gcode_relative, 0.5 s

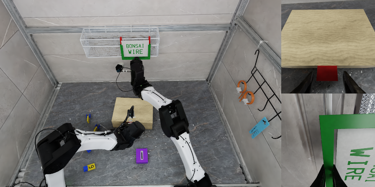R 654 -39 287, 100 0 6, -6 1 100, 15. L 328 -7 77, 78 -7 -62, -8 -100 0, 55. Camera -129 -58 885, 65 0 -76, -1 -100 -1

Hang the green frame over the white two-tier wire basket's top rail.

T1 G91 G1 X0.4 Y-1.8 Z-1.6 A0.1 B0.3 C-0.3 S29.5
T2 G91 G1 X-0.6 Y0.4 Z-0.7 A0.3 B0.3 C-0.2 S50.9
